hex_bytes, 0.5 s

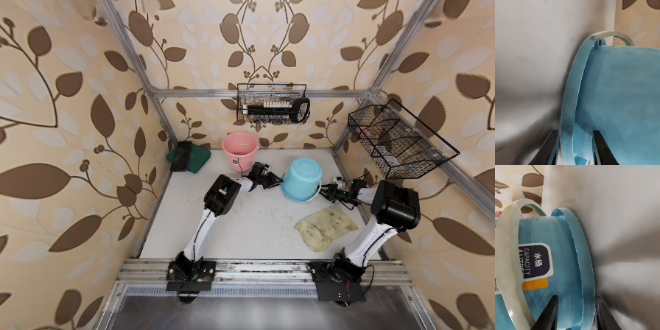R 416 770 443, -72 40 56, 38 91 -16, 32. L 190 775 495, 91 41 12, 41 -91 -1, 32. Camera 798, 0 78 63, 100 0 0

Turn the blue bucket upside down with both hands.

71F68360380880A7D7A777259665E27FF7EC7F6A82
